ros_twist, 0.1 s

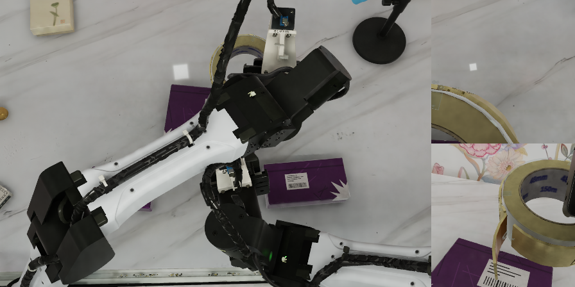R 253 -21 182, 98 15 -16, 16 -98 11, 35. L 372 -101 204, 77 -9 -63, -10 -99 2, 24. Camera -1 5 851, 35 -1 -94, -2 -100 0

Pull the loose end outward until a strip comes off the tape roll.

right_twist: {linear: {x: 0.000, y: 0.000, z: 0.000}, angular: {x: 0.00, y: 0.00, z: 0.00}}
right_gripper: {position: 0.034}
left_twist: {linear: {x: 0.001, y: -0.001, z: -0.004}, angular: {x: 0.00, y: 0.00, z: 0.00}}
left_gripper: {position: 0.000}
